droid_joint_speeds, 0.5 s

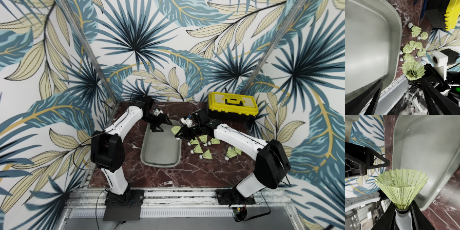R joints 33 97 70 -28 -40 41, 291 11 166, 2 78 -62, 9 -62 -78, 27. L joints -16 107 93 -63 46 -27, 346 82 185, -6 -73 -68, 13 -69 72, 79. Camera -43 58 798, 62 -2 -78, -1 -100 2

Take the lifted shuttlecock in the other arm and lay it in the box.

[0.00, 0.00, 0.00, 0.00, 0.00, 0.00, 0.87, 0.00, 0.00, -0.01, 0.01, 0.01, -0.01, 0.16]
